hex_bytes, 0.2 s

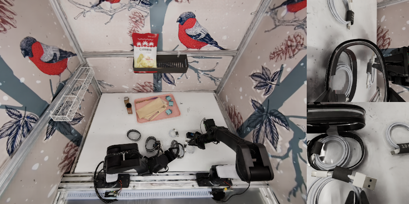R 245 834 331, -63 77 4, 9 2 100, 6. L 131 829 279, 71 34 62, 39 -92 5, 71. Camera 887, 0 76 65, 100 1 0

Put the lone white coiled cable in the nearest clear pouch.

8DB7D28E08088437F4FD480080080080080080048C
